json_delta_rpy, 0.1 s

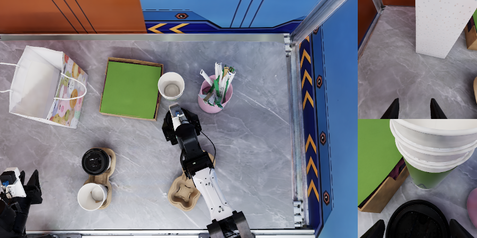R 440 -132 71, 72 27 -64, 36 -93 1, 79. L 248 336 152, 81 5 -58, 7 -100 0, 38. Camera 288 -137 1152, 14 0 -99, -1 -100 0

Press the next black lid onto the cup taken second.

{"right": {"position": {"x": -0.3, "y": 0.2, "z": -0.5}, "grip": 0.86}}
